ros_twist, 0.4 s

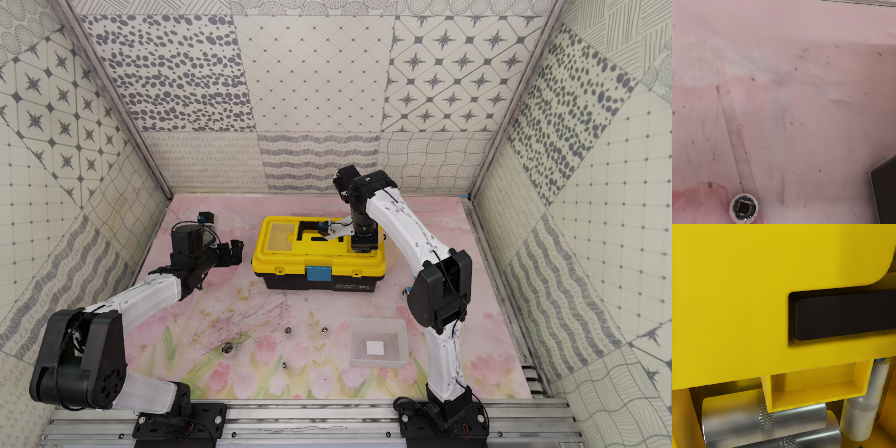R 386 -135 188, 22 -9 -97, 98 -3 22, 55. L 411 262 132, 81 -13 -57, -6 -99 13, 92. Camera -140 -52 873, 65 -1 -76, 0 -100 0

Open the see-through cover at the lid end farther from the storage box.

right_twist: {linear: {x: 0.003, y: -0.001, z: 0.030}, angular: {x: 0.01, y: -0.04, z: 0.00}}
right_gripper: {position: 0.054}
left_twist: {linear: {x: -0.005, y: -0.053, z: 0.112}, angular: {x: -0.02, y: 0.19, z: -0.03}}
left_gripper: {position: 0.092}
